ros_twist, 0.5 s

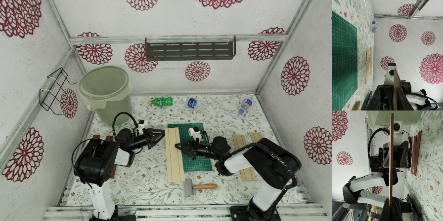R 269 0 169, 26 97 1, 0 1 -100, 2. L 354 69 154, 32 -95 -1, 2 0 100, 23. Camera -104 68 878, 64 -3 -77, -7 -100 -2

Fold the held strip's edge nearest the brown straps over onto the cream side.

right_twist: {linear: {x: 0.000, y: 0.000, z: 0.001}, angular: {x: 0.00, y: 0.00, z: 0.00}}
right_gripper: {position: 0.000}
left_twist: {linear: {x: 0.003, y: 0.001, z: 0.000}, angular: {x: 0.00, y: -0.01, z: 0.01}}
left_gripper: {position: 0.023}
